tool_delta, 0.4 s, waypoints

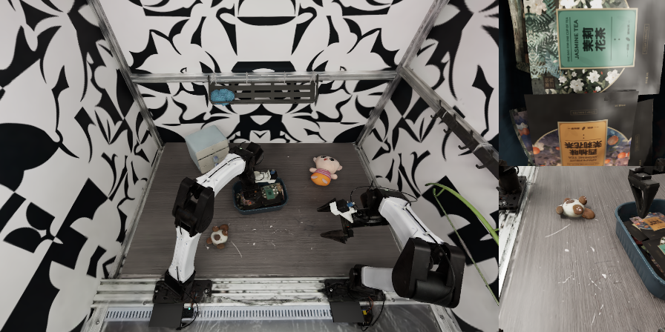R 257 698 310, -91 40 6, 7 0 100, 87. L 15 779 492, 20 98 4, 16 1 -99, 86. Camera 883, 0 78 63, 100 0 0

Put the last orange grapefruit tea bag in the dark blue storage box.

R500500500500500500501 L502503483498497497501
